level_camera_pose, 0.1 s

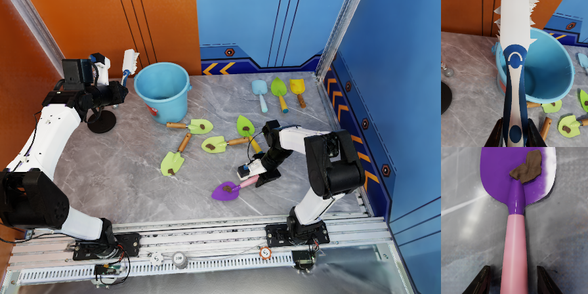R 128 861 401, -39 90 -18, -41 0 91, 43. L -317 615 594, 24 63 74, 96 -28 -7, 22. Camera 878, 0 85 53, 100 0 0
R532715350461590482459500591043 L421654399524563574596472493022

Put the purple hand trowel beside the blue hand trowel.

R532715350461590482459500591039 L421654399524563574596472493000
